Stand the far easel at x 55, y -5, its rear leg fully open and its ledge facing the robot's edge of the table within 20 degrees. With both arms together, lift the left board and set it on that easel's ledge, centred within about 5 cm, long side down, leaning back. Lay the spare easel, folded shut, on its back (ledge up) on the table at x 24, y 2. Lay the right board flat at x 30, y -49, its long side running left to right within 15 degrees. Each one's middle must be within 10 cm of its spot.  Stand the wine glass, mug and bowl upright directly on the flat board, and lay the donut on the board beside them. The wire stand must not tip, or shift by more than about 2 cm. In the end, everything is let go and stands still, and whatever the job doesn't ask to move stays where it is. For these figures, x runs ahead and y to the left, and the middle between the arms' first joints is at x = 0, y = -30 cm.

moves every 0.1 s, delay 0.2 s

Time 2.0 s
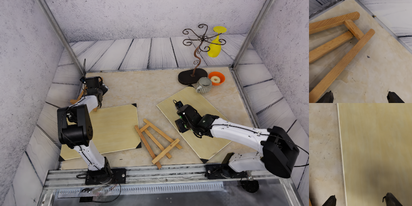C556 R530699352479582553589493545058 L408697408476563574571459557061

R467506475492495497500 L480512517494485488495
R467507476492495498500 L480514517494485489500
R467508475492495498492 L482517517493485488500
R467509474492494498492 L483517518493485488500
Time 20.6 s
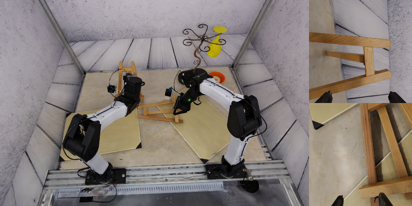C556 R522691362447582481524537590043 L459668401474531592512407534067

R493481486484518513500 L507516467481518515500
R492482488484518513500 L506519467480518515500
R491484489484518513500 L506520466480518515500
R490487490484518513500 L507518466480518515500
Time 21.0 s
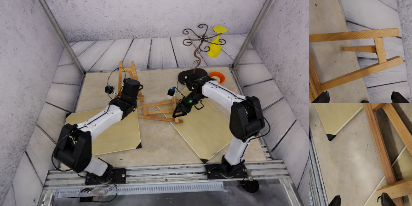C556 R521690358437574476536555576048 L460670391482543588529417547071

R490487491485518513500 L506519465479518515500
R488488493485519514500 L505519465479517516506
R487489494486519514500 L505519466480517515506
R485492495486519514500 L505516467480517515505
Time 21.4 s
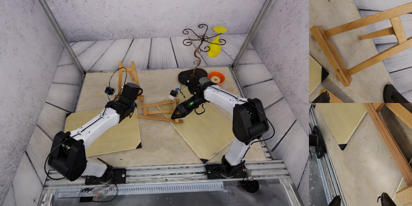C556 R520690354428565475542569559048 L461675383487555582547430554072

R483494497487518514500 L505513468481517514500
R481496500487518514500 L505511468482516513500
R479497500488517514500 L505510468483516513500
R477497501488517515505 L505512468483516513505
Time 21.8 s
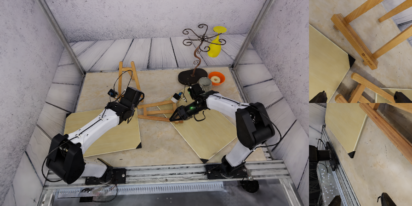C556 R518693351419555480546582535048 L462682372489570570565452559078

R477496503489518515505 L504514468482516513505
R477494505490518516500 L504515468482516513505
R477492507491518516500 L504517468482515513500
R482486509497513513500 L504521469481515513500
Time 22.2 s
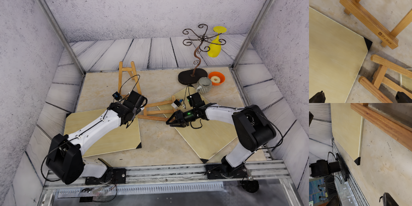C556 R513701348411544486543590507052 L463689361488581557581475553083

R487484511501509510500 L503524469481514514500
R493485512504505506500 L503525469480514514506
R496491508505504504500 L503525469480514514506
R498495505504502502500 L501517478485510510500
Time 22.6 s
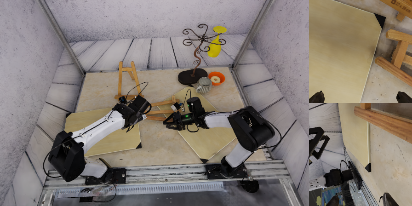C556 R509698349407535492535594496052 L464696351483588544591496542086

R498497504504502501500 L500516479487509509500
R499498503504501501500 L500514480488508508500
R499499501503501500500 L501516479487508509500
L499514483489505507500
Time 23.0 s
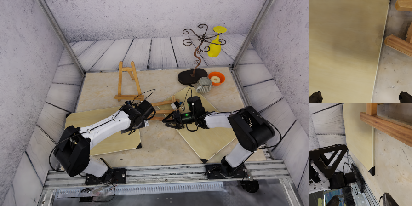C556 R509697350406533495533594497052 L466701346479591535595510531089

L497512485490504506505
L497509486491503505505
L498510485491503506500
L498511485491503506500
